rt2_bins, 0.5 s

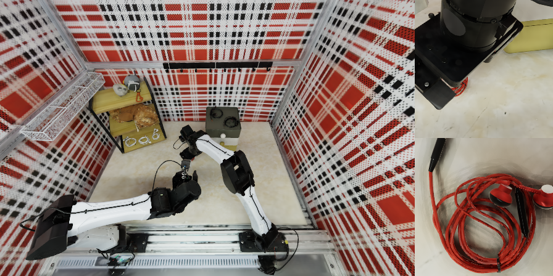R 420 28 63, 24 21 -95, 67 -75 0, 85. L 255 16 175, 89 -14 -43, -16 -99 -2, 41. Camera -51 -69 794, 64 0 -77, -1 -100 -1

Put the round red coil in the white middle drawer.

0 138 138 107 129 128 121 1 128 128 128 128 128 128 137
